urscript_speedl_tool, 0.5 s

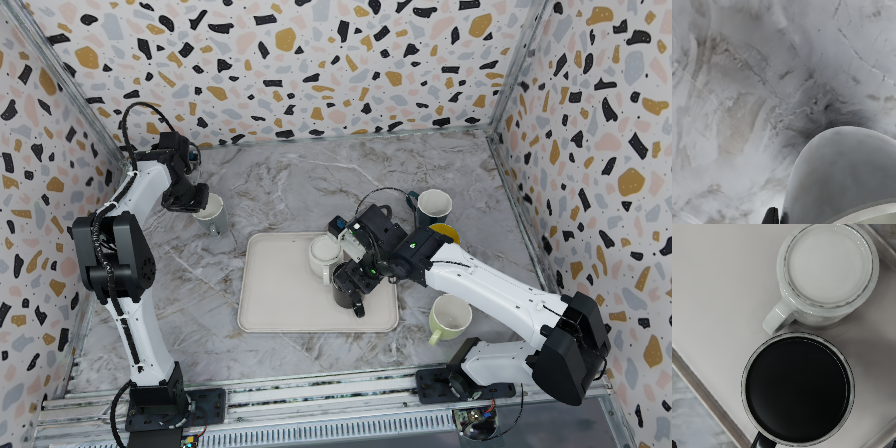R 21 778 387, -39 88 29, 67 5 74, 94. L -382 855 608, -6 97 24, 100 7 -3, 7. Camera 943, -2 84 54, 100 2 0

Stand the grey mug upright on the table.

speedl(in_tool([0.000, 0.001, 0.001, 0.01, 0.01, 0.00]), a=5) # right
rq_move(0) # right
speedl(in_tool([0.000, -0.001, -0.001, -0.01, 0.00, 0.00]), a=5) # left
rq_move(255) # left
